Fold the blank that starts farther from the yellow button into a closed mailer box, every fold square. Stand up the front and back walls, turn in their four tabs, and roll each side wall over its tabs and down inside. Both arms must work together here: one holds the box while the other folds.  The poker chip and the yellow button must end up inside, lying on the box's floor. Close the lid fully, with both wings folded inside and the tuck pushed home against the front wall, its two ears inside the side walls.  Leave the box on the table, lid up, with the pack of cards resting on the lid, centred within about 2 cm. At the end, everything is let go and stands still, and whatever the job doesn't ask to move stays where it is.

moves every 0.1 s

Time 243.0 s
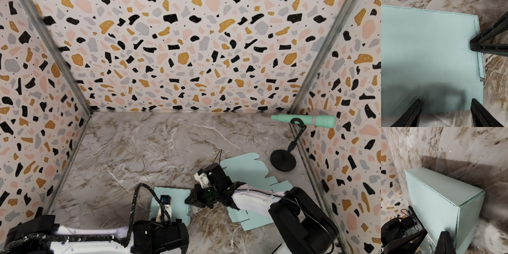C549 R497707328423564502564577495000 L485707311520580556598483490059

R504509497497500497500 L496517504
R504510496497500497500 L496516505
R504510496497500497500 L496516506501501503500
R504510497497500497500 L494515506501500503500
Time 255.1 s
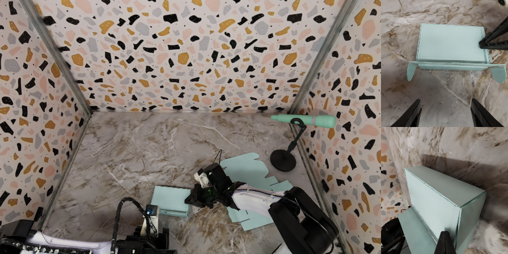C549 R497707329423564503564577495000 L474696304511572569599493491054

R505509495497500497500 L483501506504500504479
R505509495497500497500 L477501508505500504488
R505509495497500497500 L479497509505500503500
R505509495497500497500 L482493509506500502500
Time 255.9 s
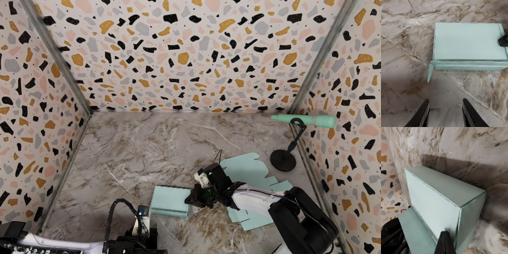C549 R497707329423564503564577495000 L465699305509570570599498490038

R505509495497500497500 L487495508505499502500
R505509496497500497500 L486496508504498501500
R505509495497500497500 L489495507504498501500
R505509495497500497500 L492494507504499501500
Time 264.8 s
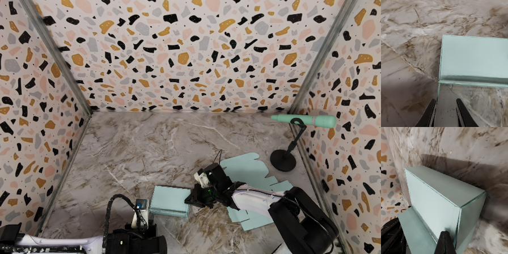C549 R497707329423564503564577495000 L464700313507566575600496494024

R505509496497500496500 L503516509498500500500
R505509495497500496500 L502516507
R505509495497500496500 L500515504
R505509496497500496500 L496515502497500501500
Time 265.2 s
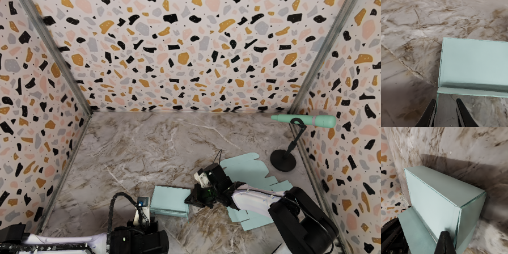C549 R497707329423564503564577495000 L464702316506565576600496496024

R505509496497500496500 L494515501496500502500
R505509496497500496500 L494514501496499502500
R505509495497500496500 L495513499496500502500
R505509496497500496500 L497513498496501502500
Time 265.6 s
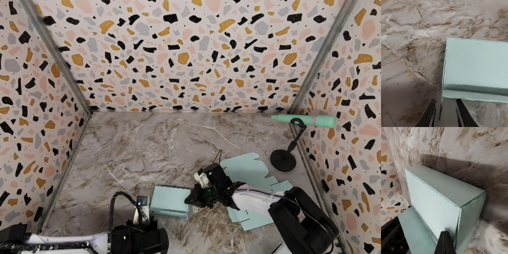C549 R497707329423564503564577495000 L463703317504565576600497498024

R505509496497500496500 L497512497496501501500
R505509495497500496500 L497512497496501501500
R505509495497500496500 L498511498496501501500
R505509496497500496500 L498511498496501501500
R505509496497500496500 L499509498497501501500
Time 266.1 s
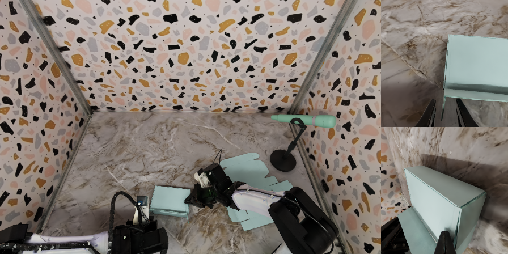C549 R497707329423564503564577495000 L462704316503567574600498497024

R505509496497500496500 L500506498
R505509496497500496500 L501503499
R505509495497500496500
R505509495497500497500
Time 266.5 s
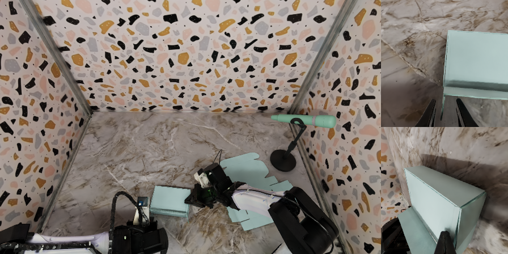C549 R497707329423564503564577495000 L462706316504568573600498497024

R505509496497500496500 L499500500500500500476
R505509496497500496500 L499500500500500500476
R505509495497500496500 L499500500500500500492
R505509495497500496500
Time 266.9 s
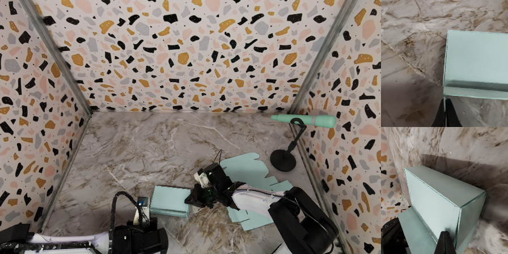C549 R497707329423564503564577495000 L462706316504568573600498497000

R505509496497500496500
R505509496497500496500
R505509495497500496500
R505509496497500496500
R505509496497500496500
R505509496497500496500
R505509496497500496500
R505509496497500496500
R505509495497500496500
R505509495497500497500
R505509496497500497500
R505509496497500496500
R505509495497500496500 L499499500500500500524
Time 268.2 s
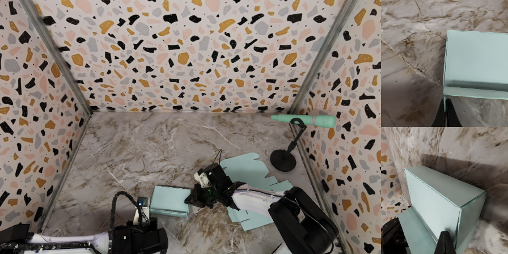C549 R497707329423564503564577495000 L462706316504568573600498496004

R505509495497500497500 L499499500500500500524
R505509496497500496500 L500499500500500500517
R505509495497500496500
R505509496497500496500
R505509496497500496500
R505509495497500496500 L497497496500500502500
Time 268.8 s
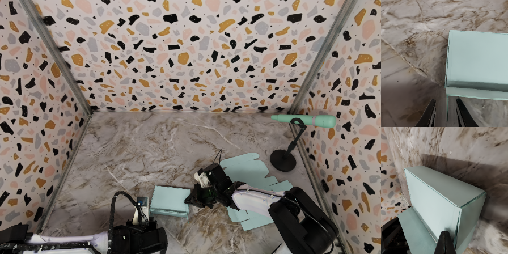C549 R497707329423564503564577495000 L461706316503568573600499497024

R505509496497500496500 L492495492500499504500
R505510496497500496500 L493489487500500503500
R505509496497500496500 L496482485501501501500
R505509495497500496500 L499476485502502499500
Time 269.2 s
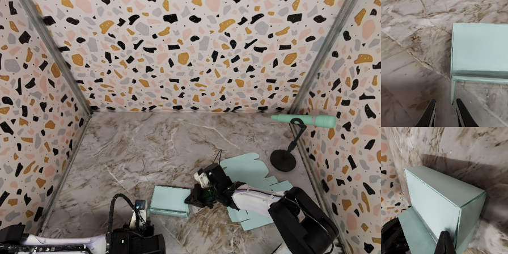C549 R497707329423564503564577495000 L459704312502570572600502495024

R505509495497500496500 L498476485503501499500
R505509496497500496500 L499481490503501500500
R505509496497500497500 L501485495503501500500
R505510495497500496500 L503487498503501499500
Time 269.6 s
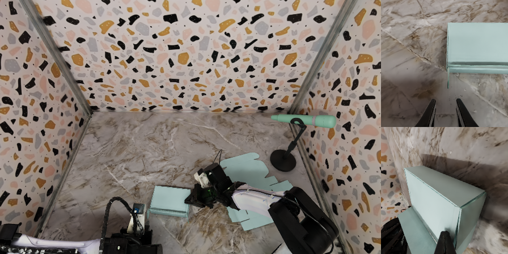C549 R497707329423564503564577495000 L460701308505570571600501492024

R505509495497500496500 L505488500504501498500
R505509496497500496500 L505489501504500497500
R505509495497500496500 L504490502504500498500
R505509495497500496500 L504490502504500498500
